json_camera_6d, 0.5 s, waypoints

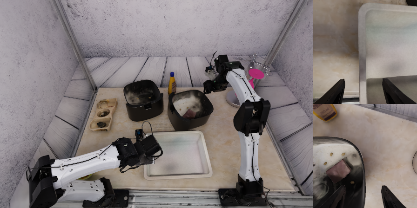R 308 -75 976, -12 36 93, 96 -19 20, 54. L -58 243 785, 12 28 95, 99 -12 -9, 57. Camera 880, -3 -65 -76
{"right": {"position": [0.308, -0.075, 0.976], "rotation": [-0.253, -0.914, 0.318, 0.960, -0.194, 0.204], "gripper": 0.054}, "left": {"position": [-0.058, 0.243, 0.785], "rotation": [-0.089, -0.952, 0.295, 0.989, -0.119, -0.087], "gripper": 0.057}}

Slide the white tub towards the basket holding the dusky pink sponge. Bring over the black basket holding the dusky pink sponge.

{"right": {"position": [0.303, -0.061, 0.972], "rotation": [-0.279, -0.889, 0.363, 0.950, -0.202, 0.237], "gripper": 0.053}, "left": {"position": [-0.059, 0.252, 0.763], "rotation": [-0.085, -0.942, 0.324, 0.990, -0.117, -0.081], "gripper": 0.057}}
